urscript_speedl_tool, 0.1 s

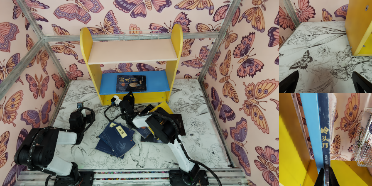R -69 734 602, 11 6 99, 2 -100 6, 9. L -374 800 505, -15 38 91, 99 9 13, 94. Camera 882, -1 77 64, 100 1 0

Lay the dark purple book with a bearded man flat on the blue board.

speedl(in_tool([-0.062, -0.014, -0.123, 0.13, -0.05, -0.06]), a=5) # right
rq_move(124) # right
speedl(in_tool([0.000, 0.000, 0.000, 0.00, 0.00, 0.00]), a=5) # left
rq_move(0) # left
